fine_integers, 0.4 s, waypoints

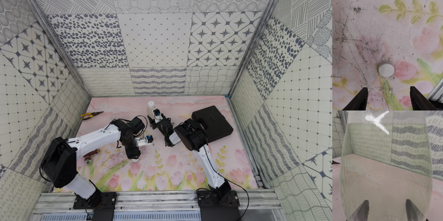R 491 39 80, 83 55 -5, 55 -83 1, 51. L 219 121 94, -2 -7 -100, -94 -34 5, 59. Camera -129 -58 879, 63 0 -77, -1 -100 -1
49050,3867,8007,-19403,-5973,-18537,5073,21905,12110,9369,25161,-17555,374,5923

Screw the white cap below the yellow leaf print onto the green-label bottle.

49365,4255,7544,-19398,-6090,-18330,4516,21949,13536,7207,26892,-16187,161,5976
